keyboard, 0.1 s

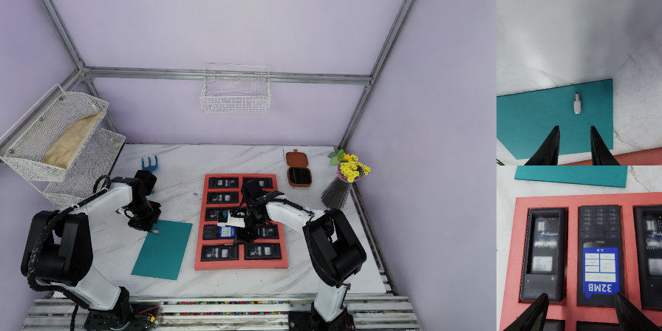R -19 801 360, -54 84 -9, -5 7 100, 66. L -328 802 387, 0 100 -1, 26 1 96, 31. Camera 862, 3 76 65, 100 -3 0

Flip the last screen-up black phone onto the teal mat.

R> a4 w2
